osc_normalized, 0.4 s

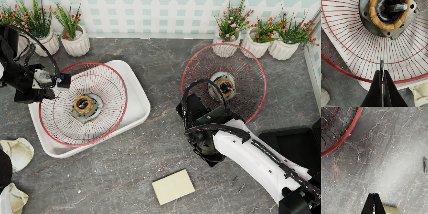R 314 -154 69, 10 -15 -98, -82 -58 1, 4. L 464 290 129, 6 -34 -94, -99 7 -9, 3. Camera 72 1 867, 43 -3 -90, -2 -100 2

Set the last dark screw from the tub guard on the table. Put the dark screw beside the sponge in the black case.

[-0.053, -0.321, 0.063, -0.053, -0.070, 0.228, 1.00, -0.201, -0.258, 0.068, 0.045, 0.019, 0.104, 1.00]
